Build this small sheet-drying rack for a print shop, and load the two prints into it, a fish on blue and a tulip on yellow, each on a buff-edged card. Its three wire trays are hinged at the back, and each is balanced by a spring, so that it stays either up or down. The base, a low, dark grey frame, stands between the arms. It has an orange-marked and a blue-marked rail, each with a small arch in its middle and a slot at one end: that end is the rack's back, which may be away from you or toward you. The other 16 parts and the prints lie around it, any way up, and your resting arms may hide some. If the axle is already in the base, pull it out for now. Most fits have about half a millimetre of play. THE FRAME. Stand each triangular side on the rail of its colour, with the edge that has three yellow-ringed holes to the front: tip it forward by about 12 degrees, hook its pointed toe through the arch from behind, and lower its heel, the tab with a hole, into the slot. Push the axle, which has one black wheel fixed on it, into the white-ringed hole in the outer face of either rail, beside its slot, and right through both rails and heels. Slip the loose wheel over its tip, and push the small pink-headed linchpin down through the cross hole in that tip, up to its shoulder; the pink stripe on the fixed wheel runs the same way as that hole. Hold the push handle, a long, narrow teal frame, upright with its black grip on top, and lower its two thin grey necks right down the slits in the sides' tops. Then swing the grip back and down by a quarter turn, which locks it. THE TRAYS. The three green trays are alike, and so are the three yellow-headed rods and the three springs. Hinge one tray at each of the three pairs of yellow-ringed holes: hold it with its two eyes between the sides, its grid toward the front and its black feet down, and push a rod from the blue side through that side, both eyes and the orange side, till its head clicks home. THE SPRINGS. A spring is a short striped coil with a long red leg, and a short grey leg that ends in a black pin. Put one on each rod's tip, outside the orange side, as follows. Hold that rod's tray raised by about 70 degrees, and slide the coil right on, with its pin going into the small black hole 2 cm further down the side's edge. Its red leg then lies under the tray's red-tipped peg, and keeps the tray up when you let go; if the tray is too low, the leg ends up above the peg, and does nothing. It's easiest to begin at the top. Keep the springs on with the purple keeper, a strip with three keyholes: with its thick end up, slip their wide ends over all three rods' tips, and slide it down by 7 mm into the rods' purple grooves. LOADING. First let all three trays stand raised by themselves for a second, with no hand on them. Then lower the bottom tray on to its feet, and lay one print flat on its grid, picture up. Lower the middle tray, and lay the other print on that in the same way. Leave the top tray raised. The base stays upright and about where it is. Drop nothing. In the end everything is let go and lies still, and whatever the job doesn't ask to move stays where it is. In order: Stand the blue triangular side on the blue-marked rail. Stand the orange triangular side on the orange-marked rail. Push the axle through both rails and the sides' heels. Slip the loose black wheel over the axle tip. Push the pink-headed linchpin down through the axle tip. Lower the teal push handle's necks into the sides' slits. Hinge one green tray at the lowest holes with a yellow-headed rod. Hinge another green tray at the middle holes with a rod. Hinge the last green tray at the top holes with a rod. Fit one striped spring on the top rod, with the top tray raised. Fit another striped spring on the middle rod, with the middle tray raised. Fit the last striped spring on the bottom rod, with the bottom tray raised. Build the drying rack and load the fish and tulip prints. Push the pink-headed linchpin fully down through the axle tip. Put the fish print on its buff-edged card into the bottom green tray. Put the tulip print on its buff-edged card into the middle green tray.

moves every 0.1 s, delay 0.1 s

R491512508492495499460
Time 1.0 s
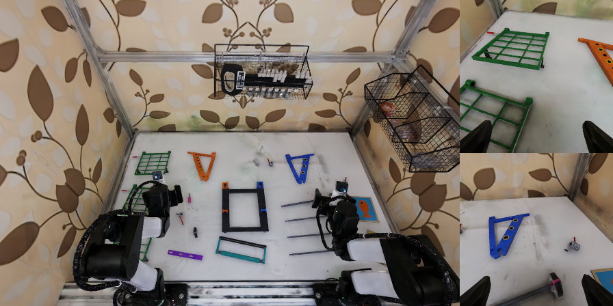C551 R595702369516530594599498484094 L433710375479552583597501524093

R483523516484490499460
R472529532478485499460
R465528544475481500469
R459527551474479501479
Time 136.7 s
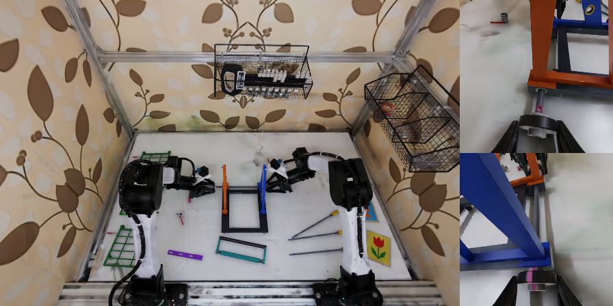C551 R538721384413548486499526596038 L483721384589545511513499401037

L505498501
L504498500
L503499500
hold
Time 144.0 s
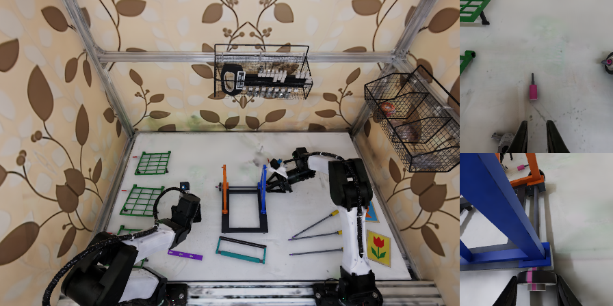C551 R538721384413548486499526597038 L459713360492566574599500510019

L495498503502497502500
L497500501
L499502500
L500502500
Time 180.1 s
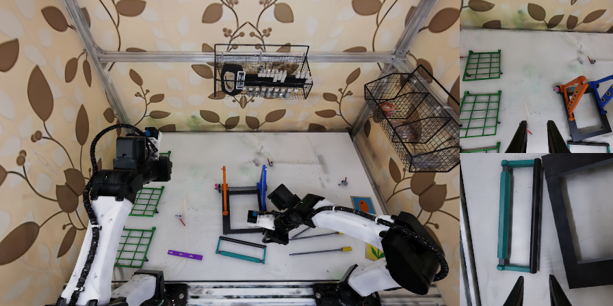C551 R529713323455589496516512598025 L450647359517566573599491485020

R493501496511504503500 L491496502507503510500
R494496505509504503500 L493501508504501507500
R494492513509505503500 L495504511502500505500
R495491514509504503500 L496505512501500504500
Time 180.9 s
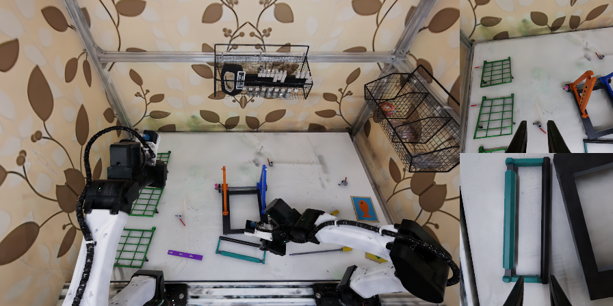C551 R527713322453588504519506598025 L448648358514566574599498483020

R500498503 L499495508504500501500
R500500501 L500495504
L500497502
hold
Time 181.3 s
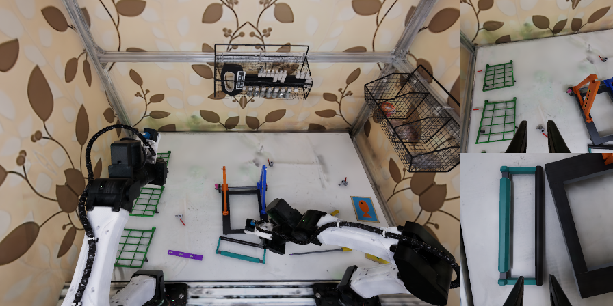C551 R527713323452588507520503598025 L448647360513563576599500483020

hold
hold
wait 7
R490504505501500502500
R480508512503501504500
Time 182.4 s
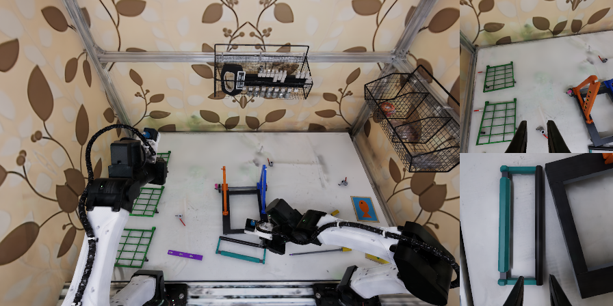C551 R526713323452587507520503598025 L448647360513563576599500483020

R475517513503501503500
R475522512502501502500
R482521508501501500500
R489519505500501499500
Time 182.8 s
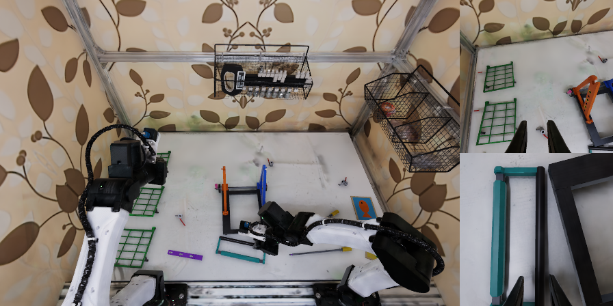C551 R521721324453588505519505598025 L448646360513563576599500483020

R493509505
R495504505
R496500505
R497500505
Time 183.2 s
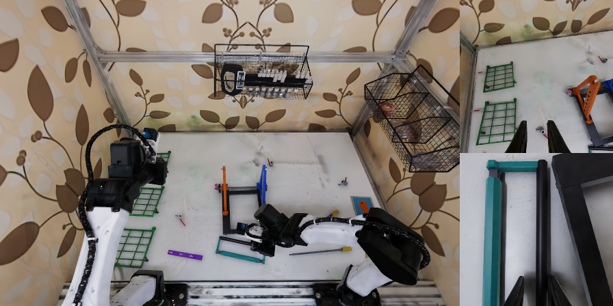C551 R520723324453588505519505598025 L448646360513563576599500483020

R498501504
R499501504
R499501504
R499500503
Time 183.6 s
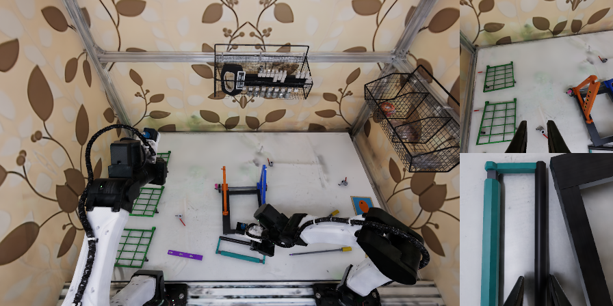C551 R520723324453588506520504598025 L448647360513563576599500483020

R498499503
R498499502
R498498502
R498498502
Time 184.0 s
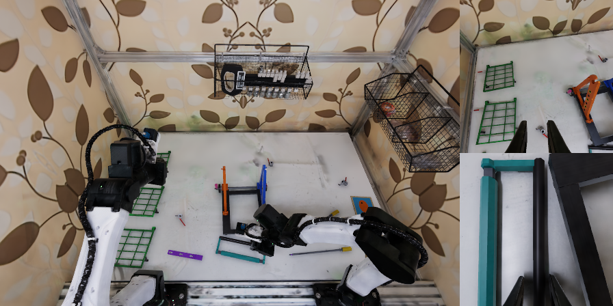C551 R520724325453588506520504598025 L448647360513563576599500483020

R498498501
hold
hold
hold
R500499500500500500476
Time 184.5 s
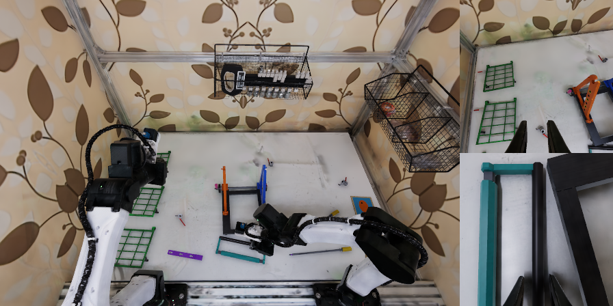C551 R520723325453588506520504598025 L448647360513563576599500483020

R500500500500500500476
R500500500500499500490
R500500500500499500490
R500500500500499500490
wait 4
R505494497499499497490
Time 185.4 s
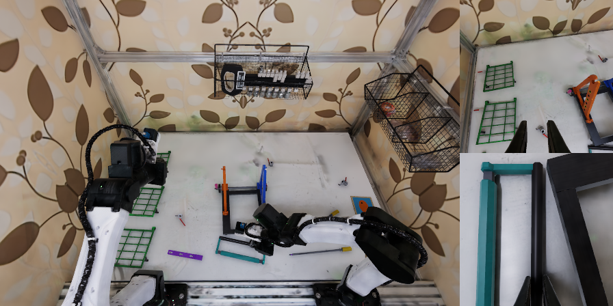C551 R520723325453588506520503598011 L448647360513563576599500483020

R510487493498499495490
R503469506506495498490
R495453519515492503490
R482438544532487509490
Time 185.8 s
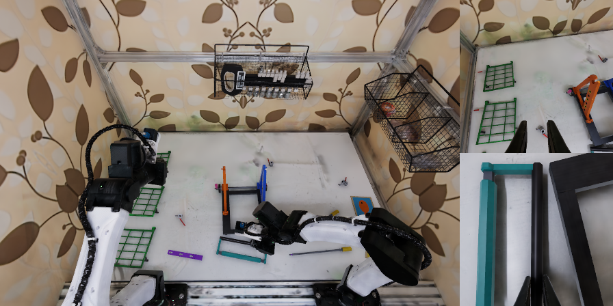C551 R518714328452587509514497599011 L448647360513563576599500483020

R476433561544485512490
R482433569550486510490
R485431571552488509490
R490422570554491507490
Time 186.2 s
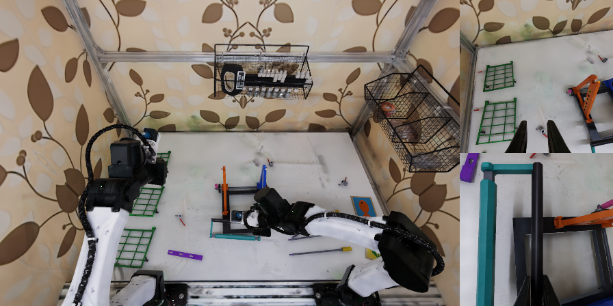C551 R513702343442576531502463593011 L448647360513563576599500483020

R493413569555493506490
R499405566557497505490
R504399564559500504490
R512396559560504502490
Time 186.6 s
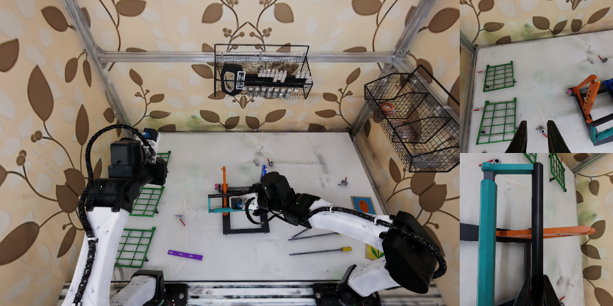C551 R511683362437553557496425566011 L448647360513563576599500483020

R518393555561507502490
R524405546558510502490
R528416538554512502490
R528445527542512503490
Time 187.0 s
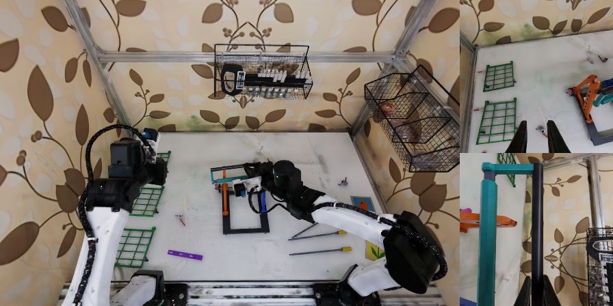C551 R515662377439519577497402521011 L448647360513563576599500483020

R526474518530511502490
R519506510515508501490
R512522505505505500490
R509512502503504502490
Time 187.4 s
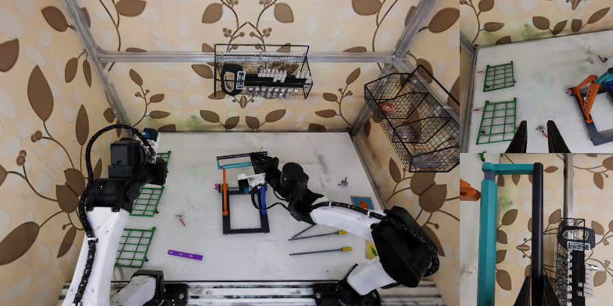C551 R519665381444508582494400505011 L448647360513563576599500483020

R508498502504503504490
R508497501503503503490
R508497501502503503490
R508497501502504503490
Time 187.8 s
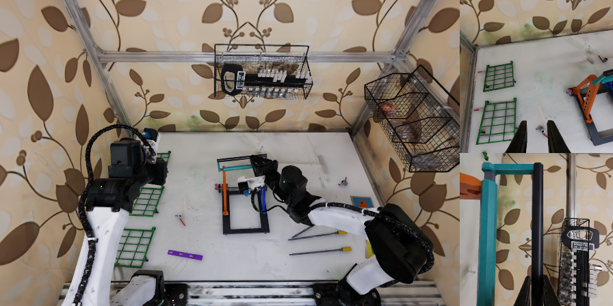C551 R519665381444506583495400504011 L448647360513563576599500483020

R508497501502503503490
R507497502502503503490
R506497502502502502490
R503496501
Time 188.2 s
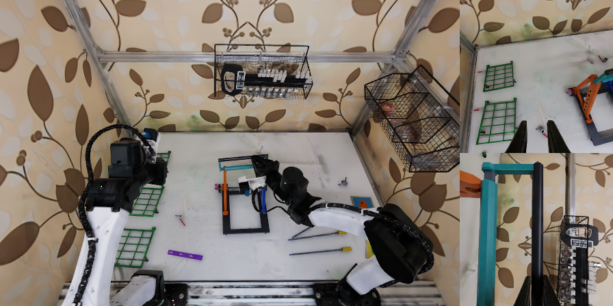C551 R521666382446505584496400503011 L448647360513563576599500483020

R501496500
R499496500
R499497500
R499497499
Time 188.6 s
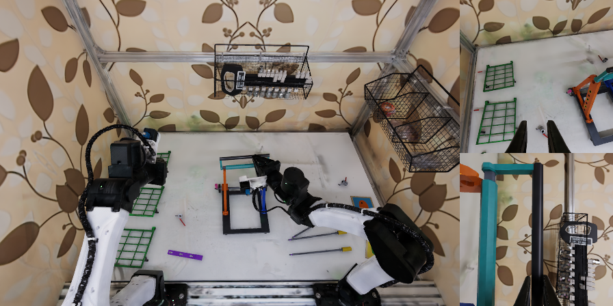C551 R521665382446504584497400502011 L448647360513563576599500483020

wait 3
R500496498501501502490
R501493497503503504490
R502496497503503505490
R502500496503503504490
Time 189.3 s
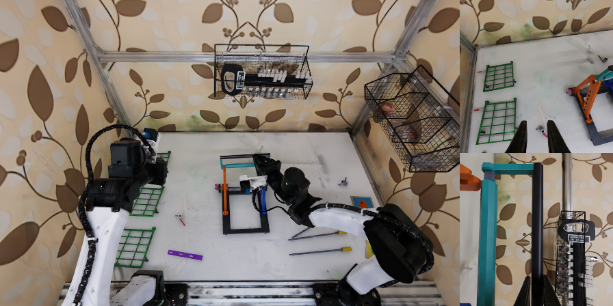C551 R522664382449501586499400501011 L448647360513563576599500483020

R499505496501501502490
R497508497499500500490
R496506498
R496504498
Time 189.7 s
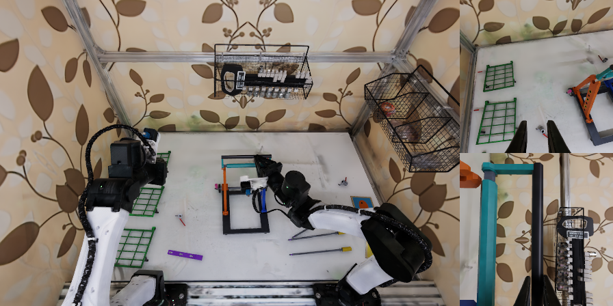C551 R523665382450500586501400500011 L448647360513563576599500483020

R497503498
R497503497
R497503498
R497503498
R497503498
R498503499
R499502499
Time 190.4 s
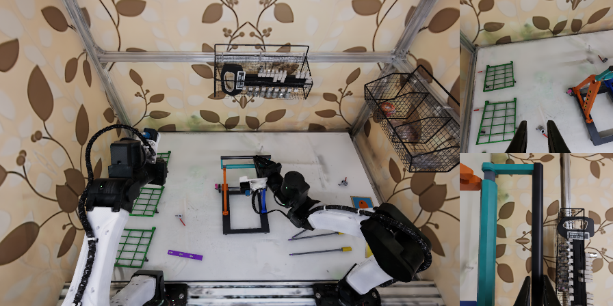C551 R522666381449500586500400500011 L448647360513563576599500483020

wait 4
R500501500
R500502500
R500503500
R500504500
R500503500
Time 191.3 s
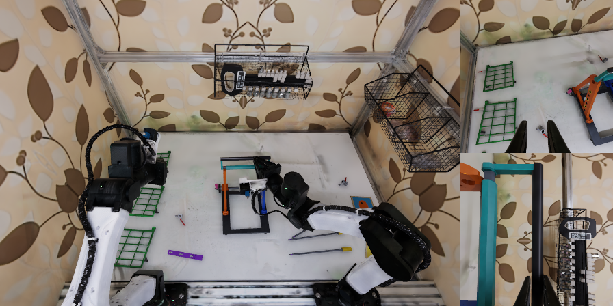C551 R522667381449501586500400501011 L448647360513563576599500483020

R500502500
R500501501
R500501501
R499503501501499501490
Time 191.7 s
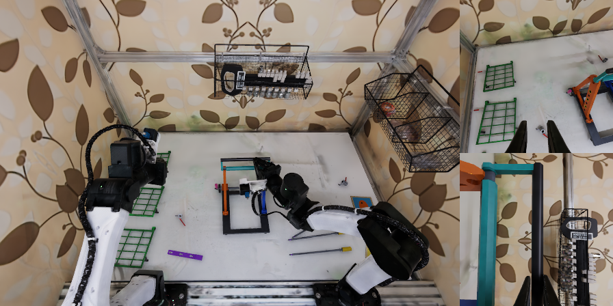C551 R522668381449501586500400501011 L448647360513563576599500483020

R500504500
R499505500
R499506500
R499507500
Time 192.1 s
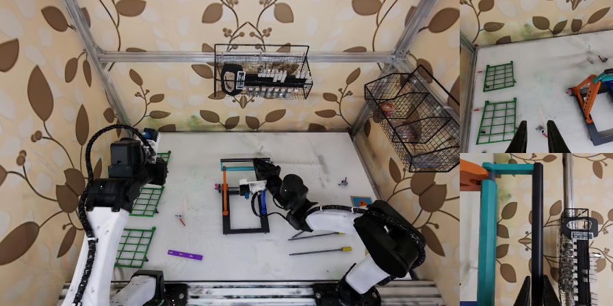C551 R522669381449500586501400501011 L448647360513563576599500483020

R499507500
R499507500
R499508500
R498506500
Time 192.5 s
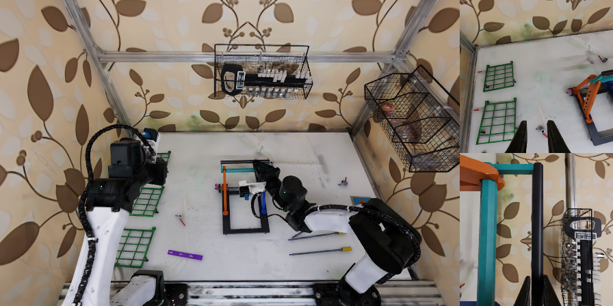C551 R522672381449501586500400501011 L448647360513563576599500483020

R499502500
R499502500
R499503500
R499503500
